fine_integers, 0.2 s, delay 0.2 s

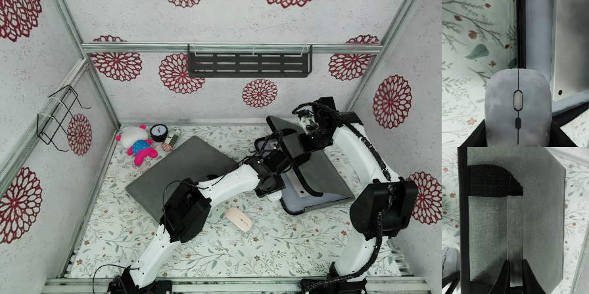R 439 -270 204, 40 2 -91, 25 -97 9, 13. L 334 -144 87, 31 -35 -89, 19 -89 41, 56. Camera -118 56 873, 64 -1 -77, -1 -100 0
43870,-26975,20376,30116,4051,6405,1303,33410,-14432,8695,26963,3473,3750,5621

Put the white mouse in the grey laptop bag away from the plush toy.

43874,-26982,20373,30117,4049,6407,0,36082,-19887,6652,26062,3895,3537,4546
